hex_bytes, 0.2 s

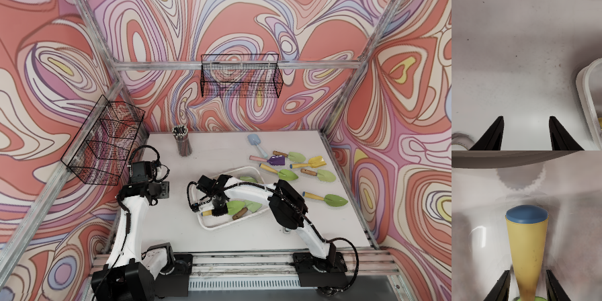R -49 868 334, -13 99 -4, -23 1 97, 39. L -281 729 376, -2 88 48, 100 0 5, 50. Camera 892, -1 78 63, 100 1 0

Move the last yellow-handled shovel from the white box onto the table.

7FC7F580C800800800A08800800800800800800766
